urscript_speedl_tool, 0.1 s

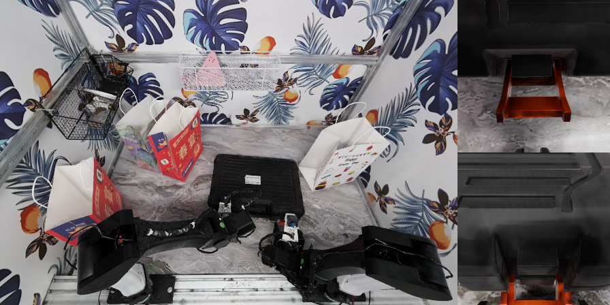R 221 781 272, 7 44 90, 100 -1 -8, 56. L -4 759 258, 4 90 43, 100 0 -8, 13. Camera 808, 1 78 63, 100 -2 0

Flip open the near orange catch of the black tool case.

speedl(in_tool([0.000, 0.000, 0.000, 0.00, 0.00, 0.00]), a=5) # right
rq_move(110) # right
speedl(in_tool([0.000, 0.000, 0.000, 0.00, 0.00, 0.00]), a=5) # left
rq_move(222) # left
